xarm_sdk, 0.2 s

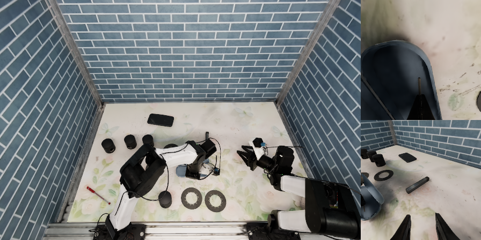R 318 -226 122, 70 66 -27, 68 -73 -1, 35. L 258 -3 17, 11 -2 -99, -97 21 -11, 2. Camera -130 62 889, 64 0 -77, -1 -100 0
right.set_servo_cartesian([317.6, -226.3, 122.4, -178.1, -74.3, 41.4])
right.set_gripper_position(319)
left.set_servo_cartesian([257.6, -2.7, 16.6, -173.5, 0.1, -101.9])
left.set_gripper_position(14)

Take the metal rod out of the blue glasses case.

right.set_servo_cartesian([317.7, -226.3, 122.4, -178.2, -74.3, 41.3])
right.set_gripper_position(311)
left.set_servo_cartesian([257.3, -1.9, 20.4, -172.5, 0.6, -89.1])
left.set_gripper_position(0)
